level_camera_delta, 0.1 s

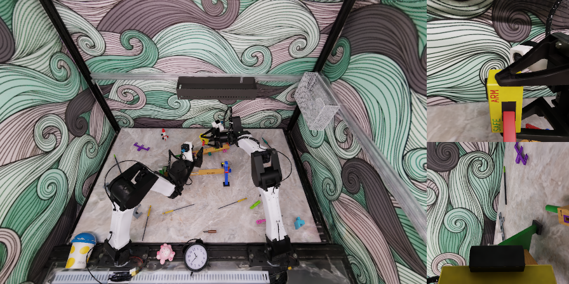R -41 731 644, -97 23 4, 23 96 12, 64. L -77 728 584, 34 -7 94, 93 -14 -35, 53. Camera 896, 1 76 65, 100 -1 0

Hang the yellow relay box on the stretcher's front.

R494494500505497503460 L500500500500500500501
